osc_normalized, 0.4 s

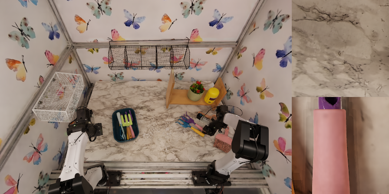R 282 -351 22, 15 18 -97, 72 -69 -1, 43. L 226 358 140, 37 9 -92, 23 -97 0, 59. Camera -108 55 894, 62 0 -79, 0 -100 -1

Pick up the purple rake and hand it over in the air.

[-0.004, 0.000, -0.004, 0.000, 0.000, 0.000, 0.10, 0.000, 0.000, 0.000, 0.000, 0.000, 0.000, -0.30]
